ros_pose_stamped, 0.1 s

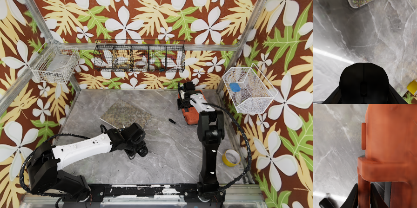R 525 -241 70, 41 11 -90, 19 -98 -3, 18. L 210 28 98, 24 -33 -91, 54 -74 40, 57. Camera -118 -57 882, 63 -1 -78, 0 -100 1
right_pose: {position: {x: 0.5246, y: -0.2415, z: 0.0704}, orientation: {x: -0.972, y: -0.088, z: -0.217, w: 0.035}}
right_gripper: {position: 0.0181}
left_pose: {position: {x: 0.2100, y: 0.0275, z: 0.0977}, orientation: {x: 0.930, y: 0.303, z: 0.064, w: 0.196}}
left_gripper: {position: 0.0565}

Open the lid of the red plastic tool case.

right_pose: {position: {x: 0.5204, y: -0.2396, z: 0.0494}, orientation: {x: -0.974, y: -0.088, z: -0.207, w: 0.036}}
right_gripper: {position: 0.0119}
left_pose: {position: {x: 0.2102, y: 0.0273, z: 0.0977}, orientation: {x: 0.931, y: 0.302, z: 0.064, w: 0.196}}
left_gripper: {position: 0.0301}
